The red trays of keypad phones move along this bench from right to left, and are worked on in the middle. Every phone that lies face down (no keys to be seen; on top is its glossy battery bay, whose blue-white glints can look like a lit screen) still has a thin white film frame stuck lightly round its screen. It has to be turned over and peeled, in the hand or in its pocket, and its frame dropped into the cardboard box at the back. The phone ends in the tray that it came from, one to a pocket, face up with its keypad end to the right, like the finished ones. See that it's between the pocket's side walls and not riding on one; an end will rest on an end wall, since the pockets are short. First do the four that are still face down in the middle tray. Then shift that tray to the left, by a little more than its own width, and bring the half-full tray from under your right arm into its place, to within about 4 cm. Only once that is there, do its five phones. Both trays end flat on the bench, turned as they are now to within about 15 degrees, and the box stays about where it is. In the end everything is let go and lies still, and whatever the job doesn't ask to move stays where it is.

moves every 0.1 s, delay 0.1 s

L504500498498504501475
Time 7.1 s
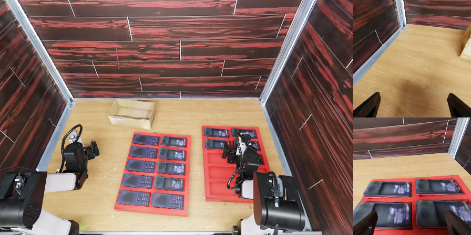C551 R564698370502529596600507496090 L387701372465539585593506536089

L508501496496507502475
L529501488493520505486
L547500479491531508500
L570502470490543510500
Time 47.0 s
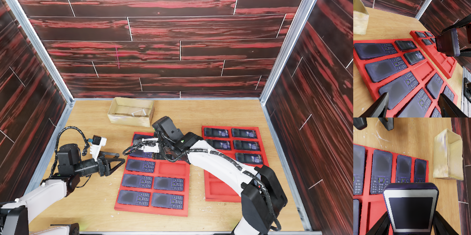C551 R476680354455579540506457590054 L440688347583532547556451433066

R532577470461511473490 L494513496534530544500
R526567474470507478490 L496514493532534543500
R519546480480504485490 L498517490526537540500
R513529486486502491490 L500519487522540537500
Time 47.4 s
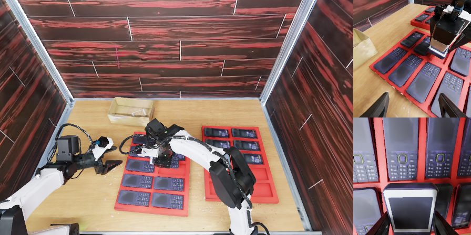C551 R481702349481597512510490599054 L438687349577547543545507411065

R510513489491501495490 L500517486515533528500
R508506491494500497490 L500515485509526521500
R509505491494500497490 L500513484502517512500
R509505491494500497490 L501510488498510507500
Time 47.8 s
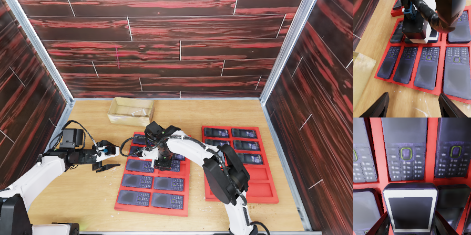C551 R482706348484598508511494599054 L438689348573561532512535407065

R509505491494500497490 L501508491496505503500
R509505491494500497490 L502506492495503502500
R508504492495500498490 L502505493494502501500
R506504494496500498490 L503504494494501500500
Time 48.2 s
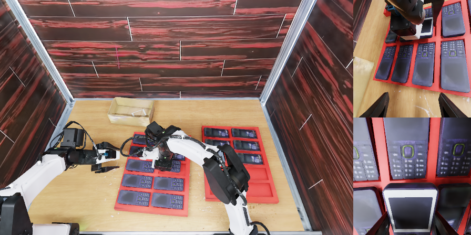C551 R483707347485599506511496599054 L437690347572563529505537407065

R503504496 L502503495494501500500
R502503497 L502502497496500500500
R501502499 L501501498
hold
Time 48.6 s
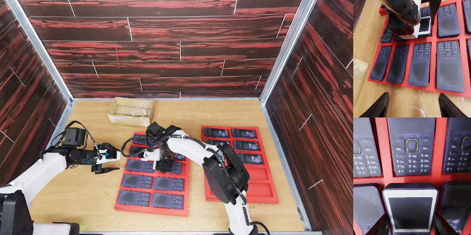C551 R484707346487599503511498599054 L438691346572565525503533406065

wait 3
R500500502
R501500503
R502503503
R501505503500499499490
R500509502499499499490
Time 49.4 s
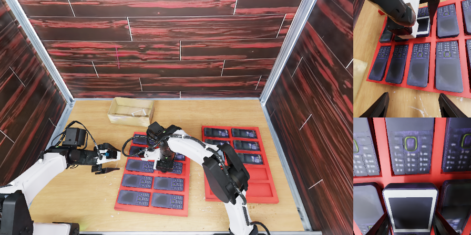C551 R485708347487599503512499599054 L438691346572565525504532405065

R500514501498498498490
R499514501498499498490
R499512502498499498490
R498507502
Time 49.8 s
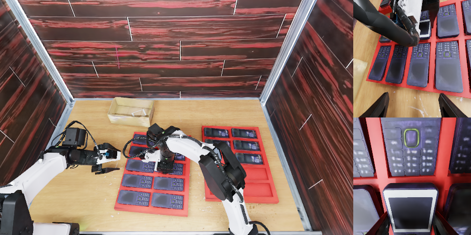C551 R485712346490599500512501599054 L438691346572565525504532405065

R498503502
R498500502
R498500502
R498500502
R498500502
R498500502
R498500502
R498500502
R498500501
hold
R499500501500499500514
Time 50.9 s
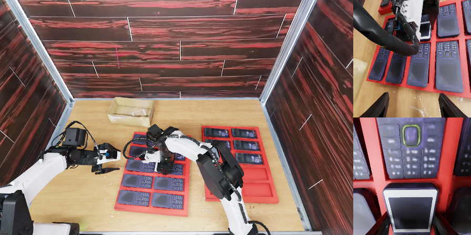C551 R485714347491600499511502599054 L438691346572565525504532405065

R499500501500499500510
R499500500500499500509
hold
R501500498
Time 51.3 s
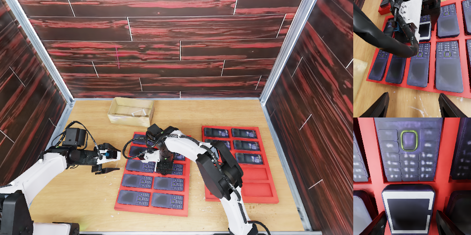C551 R484714347490600499510502599064 L438691346572565525504532405065

hold
R501493499501501501500
R501487499502501502500
R501477499504501504500
R501467499506501506500
R501469499506501505500
R502476498504501504500
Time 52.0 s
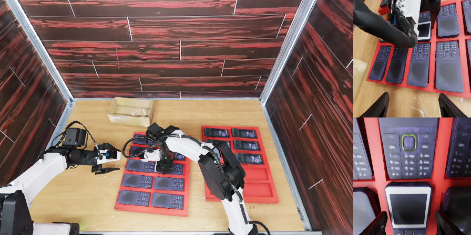C551 R484710348488599502510499599064 L438691346572565525504532405065

R506488497501509502500
R510494496498517501500
R515494496495538502500
R518491497493555504500
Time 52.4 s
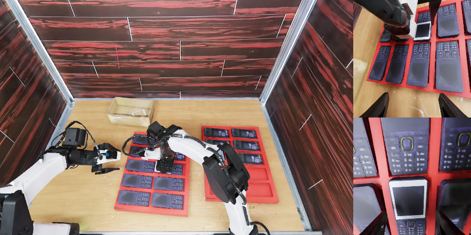C551 R485708347487599503518499598064 L438691346572565525504533406065

R515489498492569505500
R511489499491577506500
R505490499491580506500
R503492499491582507500
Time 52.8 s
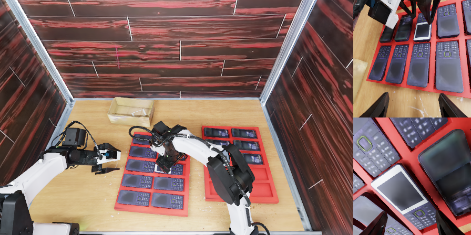C551 R489707346487599503571507570064 L438691346572565525504533406065

R502497500492572505500
R502501501493563503500
R501502502495544502466
R502504501497529501466
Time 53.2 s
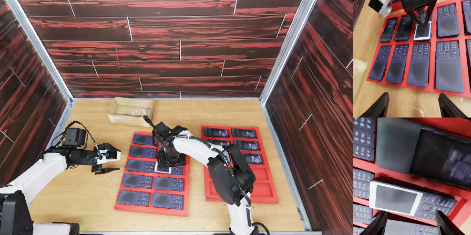C551 R489708346487599503598513512056 L438691346572565525504533406065

R502504501498516500483
R503504501499510499500
R503503501500506499500
R504503501500505498500
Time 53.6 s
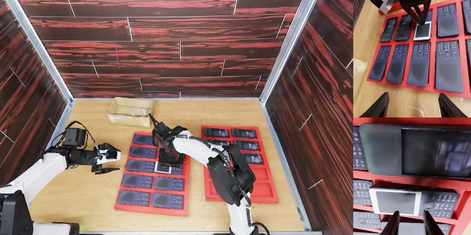C551 R489708346486599502599514496030 L438691346572565525504533406065

R504503501500504498500
R504503501500503498500
R503503501
R503502500
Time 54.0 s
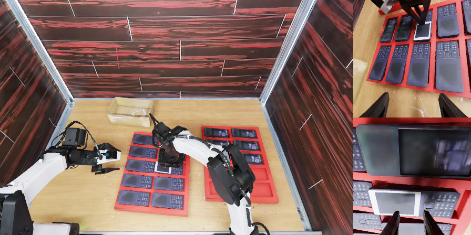C551 R489708346486599502599514493030 L438691346572565525504533406065

R503502500
R503501500
R502501500
hold
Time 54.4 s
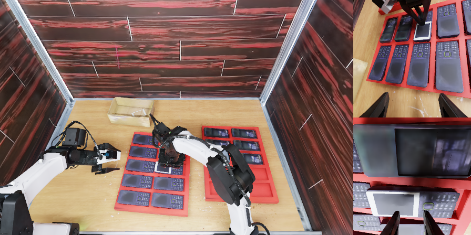C551 R489709346487599502599513492030 L438691346572565525504533406065

hold
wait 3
R501500500
R502500500
R502503500499501500500
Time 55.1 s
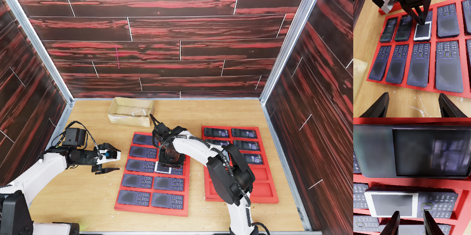C551 R490709346487599502599513492030 L438691346572565525504533406065

R502504500
R500508500498500499500
R499512500497500498500
R498511500
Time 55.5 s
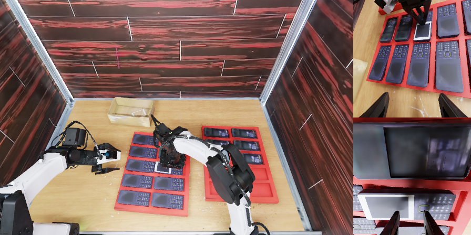C551 R491711346489599501599511491030 L438691346572565525504533406065

R498507501
R497503502
R497503502
R497503502
R497503502
R497503502
R497503502
R497503502500500500470
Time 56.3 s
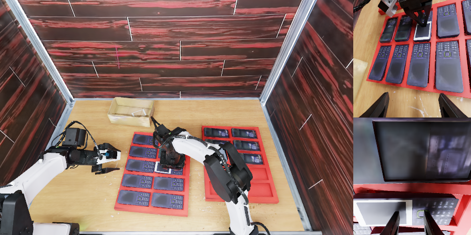C551 R491713345490600499599510491030 L438691346572565525504533406065

R497503502500500500469
R500504501500500499488
R502503499499500499495
R502503499499500499495
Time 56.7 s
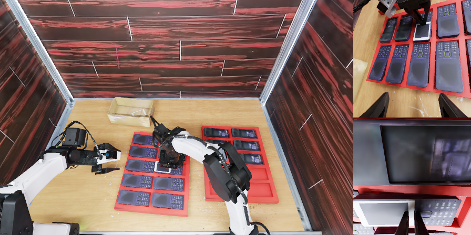C551 R490713346489599500599511491006 L438691346572565525504533406065

R501503499499500499495
R501503499
R501503499
R501499499500500500495
R500495498501499500495
R498487498503499502495
R497478497505498504495
R496472497507498505495
R496465497508498506495
R495459498509498507495
R494458498509498508495
R496449497511498510495
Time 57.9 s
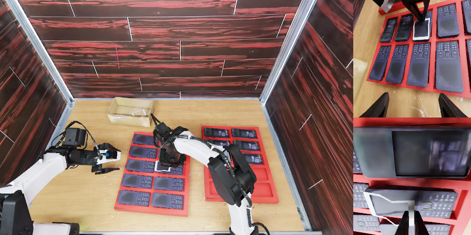C551 R490707346485599504599515492006 L438691346572565525504533406065

R497440498513499511495
R496428502519497515495
R494421506524494517495
R486424524531490518495
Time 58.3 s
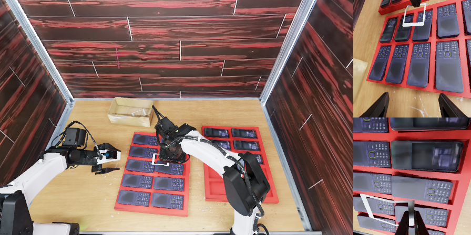C551 R489693347475596516597526495006 L438691346572565525504533406065

R479431542537487517495
R471449562540484513495
R466461576542484509495
R463469586543485505495
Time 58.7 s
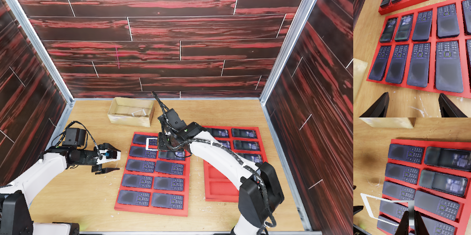C551 R483678358459582539591538515006 L438691346572565525504533406065

R460473590544485503495
R459468591546486502495
R459460591549486502495
R459455590550488502495
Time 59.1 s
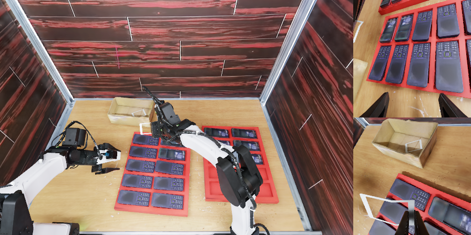C551 R473683384454567557588529538006 L438691346572565525504533406065

R460453589551490502495
R462453587548494504495
R464454585544497506495
R470454573537499508495
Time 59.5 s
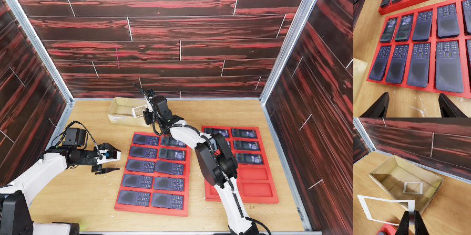C551 R460683411448542574584510553006 L438691346572565525504533406065

R475456560531500509495
R485467537521500507495
R492478520514500504495
R497494506506499501495
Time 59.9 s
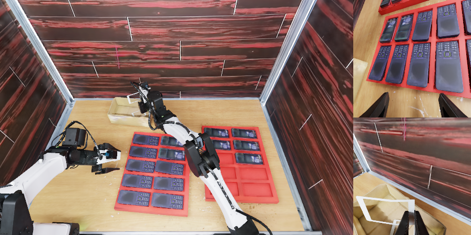C551 R453682430446521582584503555006 L438691346572565525504533406065

R498502503504499500495
R499501502503499500495
R499500502503499500495
R499494501504499501495
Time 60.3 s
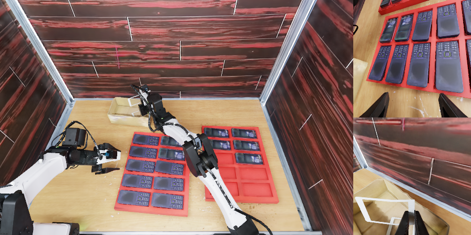C551 R452688431447524581584502555006 L438691346572565525504533406065

R499489501505499501495
R500486501505499501495
R499485501505499501495
R499485501505499501495
R499485501505499501495
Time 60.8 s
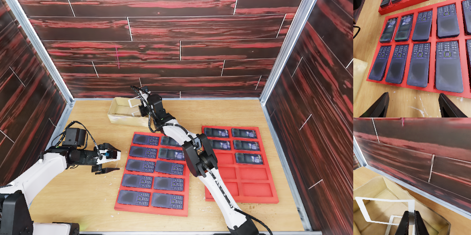C551 R452690431447524581584502555006 L438691346572565525504533406065

R499486501505499501494
R500488501504499501495
R500491500
R500493500
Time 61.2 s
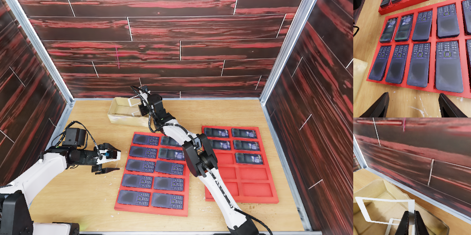C551 R452688431446521582584500555006 L438691346572565525504533406065

R500495499
R499495499
R499495499
R499495499
R499495499
R499495499
R499495499
R500495499
R500495499
R500496499
R500496499
R500496499
R500496500
R500496500
R500495500
R500496500
R500496500
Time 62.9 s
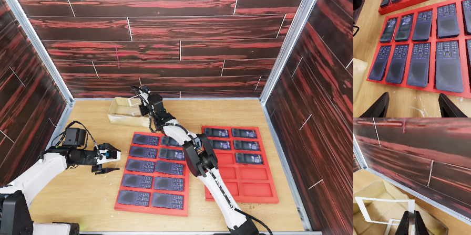C551 R452688432446521582583500555006 L438691346572565525504533406065

R500497500
hold
hold
hold
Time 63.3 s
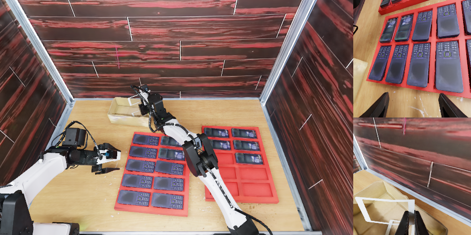C551 R453687431446520582583500555006 L438691346572565525504533406065

hold
hold
hold
R500499500500500501540
R499499500500500501540
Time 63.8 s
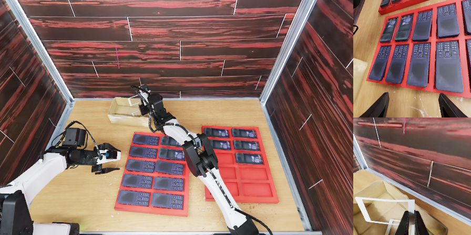C551 R453687431446521582583500555012 L438691346572565525504533406065

R500499500500500501540
R500499500500500501540
R500499500500500501538
R500499500500501501519
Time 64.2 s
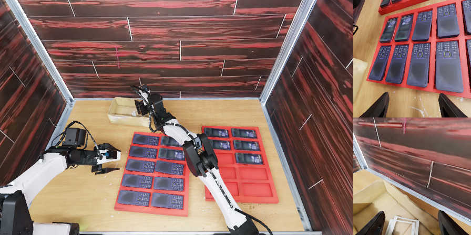C551 R452687431446521581583500555077 L438691346572565525504533406065

hold
hold
hold
hold
